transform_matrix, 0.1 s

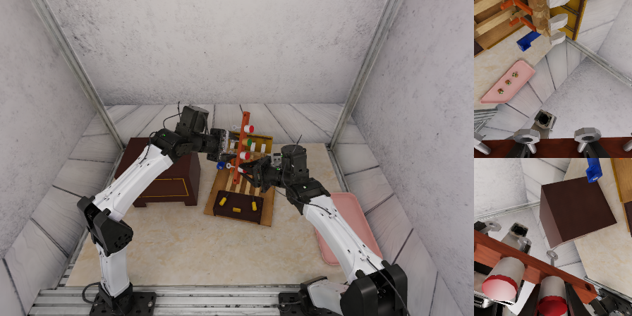R 328 -89 316, 49 81 -32, -34 -17 -93, 24. L 395 -63 351, 37 -77 -52, 69 -14 71, 49. Camera -129 -73 881, 67 1 -74, 0 -100 -1
right matrix: 0.805 -0.338 0.487 0.328 -0.560 -0.165 0.811 -0.089 -0.193 -0.927 -0.323 0.316; gripper: 0.024
left matrix: 0.621 0.691 0.371 0.395 0.620 -0.142 -0.772 -0.063 -0.480 0.709 -0.517 0.351; gripper: 0.049

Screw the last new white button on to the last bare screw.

right matrix: 0.711 -0.508 0.486 0.329 -0.572 -0.017 0.820 -0.091 -0.408 -0.861 -0.303 0.316; gripper: 0.020
left matrix: 0.621 0.691 0.371 0.394 0.620 -0.143 -0.772 -0.063 -0.480 0.709 -0.517 0.351; gripper: 0.005
